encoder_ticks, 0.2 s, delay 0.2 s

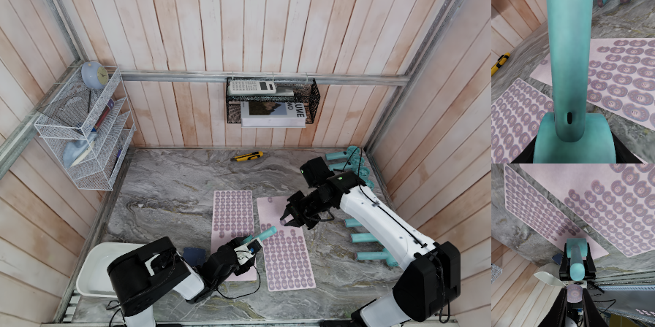R joints 24 91 79 -63 -27 76, 276 -101 186, 3 51 -86, -74 -56 -36, 19. L joints -54 103 22 56 -12 20, 256 7 46, 68 -60 -42, -74 -56 -38, 53. Camera -93 48 896, 64 -3 -76, -2 -100 3
2321,3078,2951,1328,1743,2910,19,1435,3225,2294,2686,1916,2271,53

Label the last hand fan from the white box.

2330,3069,2962,1335,1725,2919,15,1441,3235,2308,2760,1930,2283,11
